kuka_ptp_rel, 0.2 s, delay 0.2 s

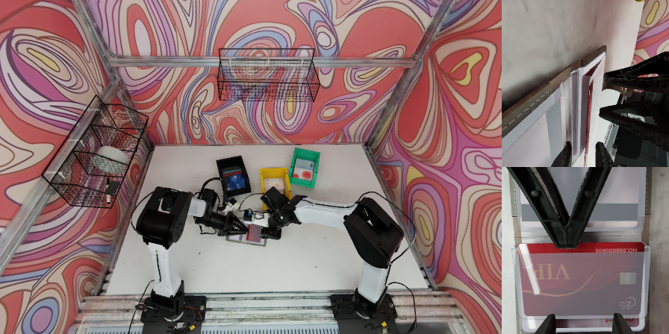R joints 45 108 65 -28 -14 -34, 256 8 21, 7 41 -91, 99 -17 0, 43. L joints -15 114 49 -19 66 -10, 259 83 21, -17 -90 -41, -3 -41 91, 16. Camera -130 61 878, 64 -1 -77, -1 -100 0

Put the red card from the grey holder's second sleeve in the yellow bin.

R: PTP_REL {A1 0.00, A2 -0.05, A3 -0.06, A4 0.02, A5 0.00, A6 0.01}
R: GRIP(44.0)
L: PTP_REL {A1 0.00, A2 -0.15, A3 -0.25, A4 0.40, A5 -0.02, A6 -0.31}
L: GRIP(14.6)
